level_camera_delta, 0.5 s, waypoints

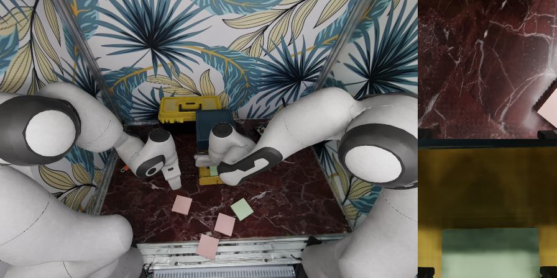R 48 754 447, -1 100 9, 100 0 7, 76. L -164 780 417, 0 100 0, 41 0 -91, 76. Camera 872, 1 78 63, 100 -1 0

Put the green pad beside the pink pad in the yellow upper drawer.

R503495498500500499502 L500500500500500500502
